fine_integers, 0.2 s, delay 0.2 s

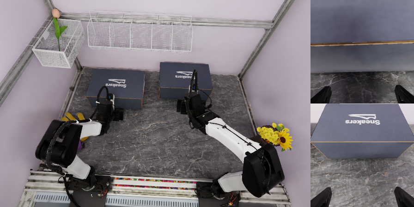R 387 -160 173, 80 0 -60, 1 -100 1, 91. L 388 256 52, 77 2 -63, 0 -100 -3, 92. Camera -118 4 908, 55 1 -83, 5 -100 2
38665,-15960,17331,28033,144,14077,9129,38816,25569,5201,-28175,199,-13352,9156

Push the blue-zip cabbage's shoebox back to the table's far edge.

38665,-15960,17320,28033,145,14073,9160,45774,25174,6233,-27918,-73,-14245,9160
